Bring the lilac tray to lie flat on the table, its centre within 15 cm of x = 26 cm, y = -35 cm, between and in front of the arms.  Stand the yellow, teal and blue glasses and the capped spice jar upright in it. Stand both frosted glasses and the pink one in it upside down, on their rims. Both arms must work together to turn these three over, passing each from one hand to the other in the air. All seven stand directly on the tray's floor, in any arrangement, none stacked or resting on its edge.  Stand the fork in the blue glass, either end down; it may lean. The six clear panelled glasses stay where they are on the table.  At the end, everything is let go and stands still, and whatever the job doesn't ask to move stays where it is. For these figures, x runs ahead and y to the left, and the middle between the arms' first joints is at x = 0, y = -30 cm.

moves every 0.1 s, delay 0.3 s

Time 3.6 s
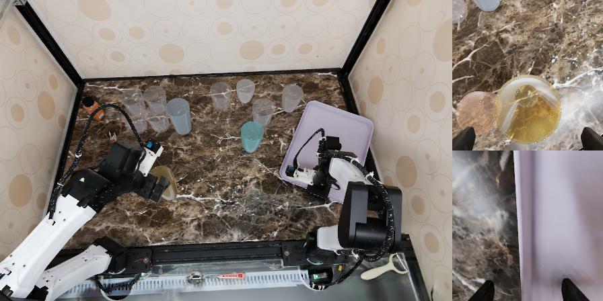C562 R577736334500600500541500591061 L448693329525586545587501451094

hold
hold
hold
hold
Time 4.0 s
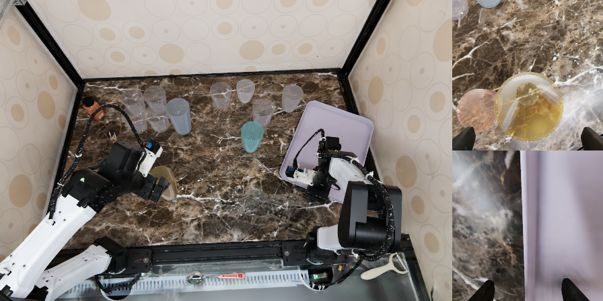C562 R577737333500600499541501591061 L448693329524586545588501452094

R500499502
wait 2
R500500501501500500481 L503502504502501499500
R500500501501499500481 L505504507503501498500
R500500501501499500470 L506512509503501499500
R500500501501499500480 L507518510503501499500
R500500501501499500477 L508521510503501499500
R500500501501500500487 L508522512503501499500
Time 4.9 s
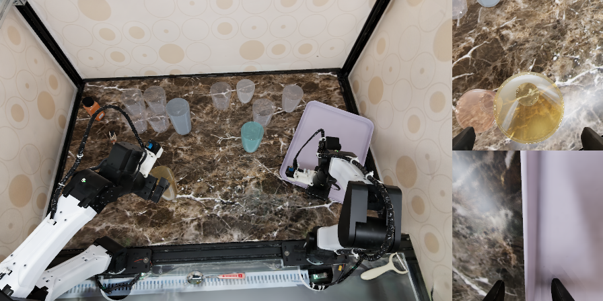C562 R577737333500600499541501591038 L448695329524586545588501452094

R500500501501500500490 L508521513503501499500
L508520514503501499500
R499500494498500501493 L507518512
R498500487495500501494 L506517511502500499500
